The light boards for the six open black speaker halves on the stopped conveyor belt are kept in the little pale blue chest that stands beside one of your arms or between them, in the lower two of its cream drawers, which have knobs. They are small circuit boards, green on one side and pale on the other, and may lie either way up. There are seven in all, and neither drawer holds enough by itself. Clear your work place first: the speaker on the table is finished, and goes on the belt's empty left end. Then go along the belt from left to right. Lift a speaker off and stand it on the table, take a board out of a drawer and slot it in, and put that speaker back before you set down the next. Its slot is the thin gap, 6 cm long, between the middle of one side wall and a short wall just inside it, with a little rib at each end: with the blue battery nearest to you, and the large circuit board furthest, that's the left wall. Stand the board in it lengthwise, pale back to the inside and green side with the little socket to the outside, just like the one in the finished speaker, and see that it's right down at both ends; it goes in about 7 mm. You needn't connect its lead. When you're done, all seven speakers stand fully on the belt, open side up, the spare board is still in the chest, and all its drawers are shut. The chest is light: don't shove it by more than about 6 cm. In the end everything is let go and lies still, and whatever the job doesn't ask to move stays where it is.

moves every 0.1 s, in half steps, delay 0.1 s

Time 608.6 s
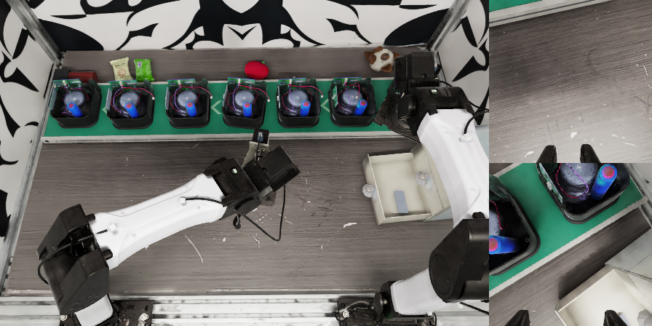C566 R578684354526587542585499448050 L498696324508589546598502480017

R483516429506556489500
R491510436505548488500
R494518435505552488500
R498528436506558487500
R495542431504564485500
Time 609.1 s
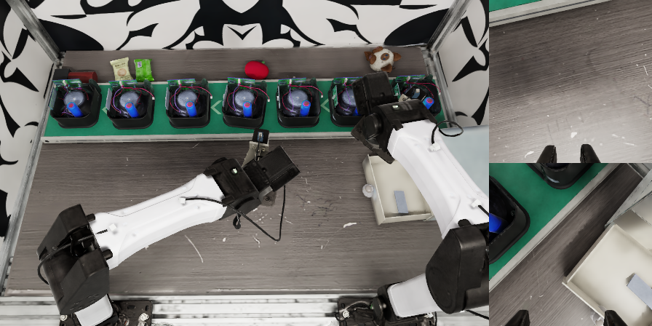C566 R570690345536587534570499428050 L498696324508589546598502480017

R492552431503566484500
R496560432501568483500
R500556433502564481500
R512536445504550483500
R515524450504544483500
